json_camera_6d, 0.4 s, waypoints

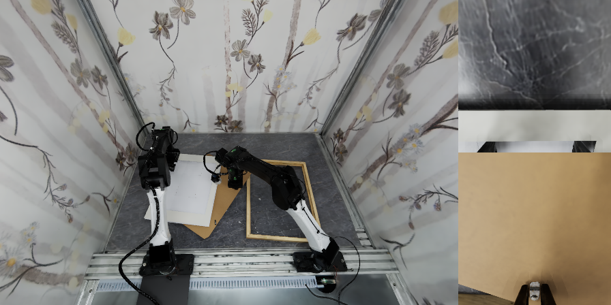R 36 174 948, 7 66 74, 7 -75 66, 8. L -313 72 1062, -1 64 77, 12 -76 63, 59. Camera 880, 1 -64 -77
{"right": {"position": [0.036, 0.174, 0.948], "rotation": [-0.995, -0.006, 0.098, 0.069, -0.748, 0.660], "gripper": 0.008}, "left": {"position": [-0.313, 0.072, 1.062], "rotation": [-0.992, -0.101, 0.072, 0.124, -0.763, 0.634], "gripper": 0.059}}

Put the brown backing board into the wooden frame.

{"right": {"position": [0.035, 0.173, 0.946], "rotation": [-0.995, -0.012, 0.097, 0.074, -0.739, 0.669], "gripper": 0.000}, "left": {"position": [-0.313, 0.079, 1.068], "rotation": [-0.993, -0.097, 0.072, 0.120, -0.752, 0.648], "gripper": 0.058}}
